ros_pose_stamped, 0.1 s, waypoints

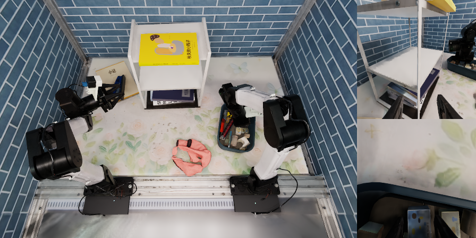R 289 -306 42, -1 -50 -87, -100 0 2, 38. L 345 253 227, 50 -86 0, -86 -50 2, 45. Camera -110 9 845, 46 0 -89, -1 -100 0
right_pose: {position: {x: 0.2885, y: -0.3060, z: 0.0422}, orientation: {x: 0.686, y: -0.680, z: 0.176, w: 0.189}}
right_gripper: {position: 0.0381}
left_pose: {position: {x: 0.3446, y: 0.2531, z: 0.2272}, orientation: {x: 0.617, y: -0.347, z: 0.609, w: 0.357}}
left_gripper: {position: 0.0447}

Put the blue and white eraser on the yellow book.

right_pose: {position: {x: 0.2885, y: -0.3060, z: 0.0422}, orientation: {x: 0.689, y: -0.676, z: 0.178, w: 0.191}}
right_gripper: {position: 0.0175}
left_pose: {position: {x: 0.3446, y: 0.2530, z: 0.2274}, orientation: {x: 0.620, y: -0.348, z: 0.608, w: 0.353}}
left_gripper: {position: 0.0457}
